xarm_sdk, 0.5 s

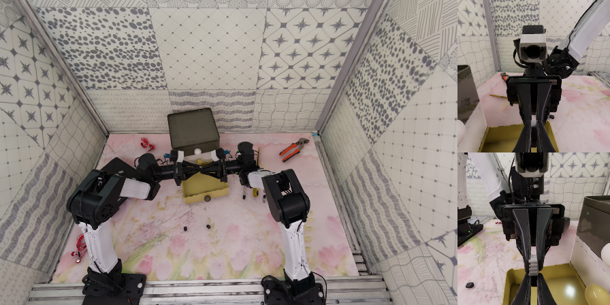R 386 33 157, -17 98 -4, 99 17 -2, 8. L 383 52 178, 18 -98 3, -98 -18 0, 8. Camera -91 -79 908, 61 2 -79, 4 -100 1
right.set_servo_cartesian([386.1, 33.1, 157.2, -149.7, -87.2, 69.4])
right.set_gripper_position(73)
left.set_servo_cartesian([383.0, 51.9, 177.8, 6.9, -88.1, 93.6])
left.set_gripper_position(71)

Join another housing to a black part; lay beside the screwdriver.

right.set_servo_cartesian([385.0, 33.6, 159.7, -152.2, -87.3, 72.0])
right.set_gripper_position(0)
left.set_servo_cartesian([381.8, 52.5, 180.5, 5.1, -88.0, 95.5])
left.set_gripper_position(296)
